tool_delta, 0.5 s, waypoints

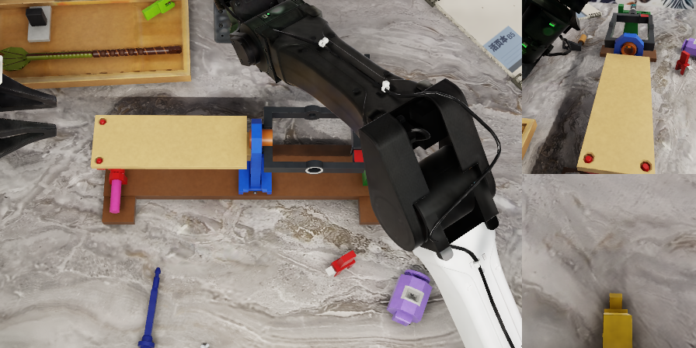R 8 805 567, -1 71 70, 100 0 1, 36. L -218 669 327, 96 26 12, 13 -1 -99, 28. Camera 834, 2 93 36, 100 -3 0

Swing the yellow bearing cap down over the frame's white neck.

R504500512500501500501 L500500500500500500501
